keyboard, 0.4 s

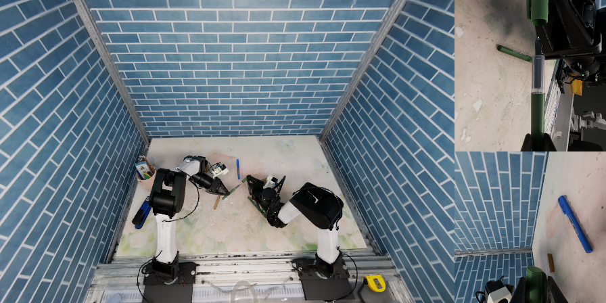R 115 808 494, -41 13 90, 10 99 -10, 16. L -1 805 412, 85 42 -31, 31 -88 -35, 10. Camera 906, 0 77 64, 100 0 0

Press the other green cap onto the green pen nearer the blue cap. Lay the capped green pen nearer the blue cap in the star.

R> d1 s2 x16 L> x10
